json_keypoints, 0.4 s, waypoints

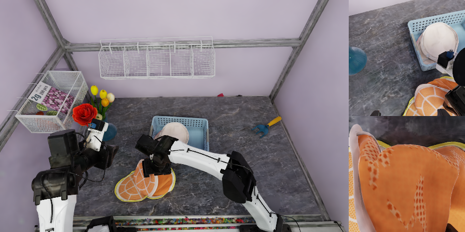R 228 138 93, 1 26 -97, 23 -94 -25, 59. L 238 276 312, 74 -28 -62, -35 -94 1, 52. Camera -101 49 892, 63 0 -78, -2 -100 -1
{"right": {"points": [226.6, 107.3, 208.6, 218.7, 175.4, 102.4, 236.5, 100.9, 82.8]}, "left": {"points": [149.4, 309.3, 386.0, 225.1, 242.1, 312.1, 250.1, 310.0, 311.4]}}

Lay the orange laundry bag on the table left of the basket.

{"right": {"points": [223.7, 107.7, 207.1, 217.6, 176.3, 102.3, 234.2, 108.2, 82.1]}, "left": {"points": [149.4, 309.3, 385.9, 225.1, 242.3, 312.0, 250.0, 309.8, 311.2]}}
